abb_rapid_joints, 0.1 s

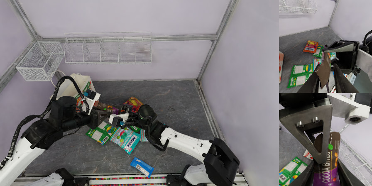R joints 49 79 49 33 -19 -44, 253 67 316, 38 92 5, 65 -30 70, 51. L joints -36 58 69 -41 12 -11, 234 91 332, 56 -67 -49, -63 -73 27, 32. Camera -112 -59 881, 64 -1 -77, -2 -100 0
T_ROB_R: MoveAbsJ [49.2,79.4,49.1,33.0,-18.8,-43.6], vmax, fine, tool0;
T_ROB_R: g_MoveTo 51.2;
T_ROB_L: MoveAbsJ [-36.3,57.6,69.4,-41.4,12.0,-10.9], vmax, fine, tool0;
T_ROB_L: g_MoveTo 32.0;

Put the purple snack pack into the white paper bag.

T_ROB_R: g_MoveTo 48.1;
T_ROB_L: MoveAbsJ [-36.3,57.6,69.4,-41.4,11.9,-11.0], vmax, fine, tool0;
T_ROB_L: g_MoveTo 26.2;
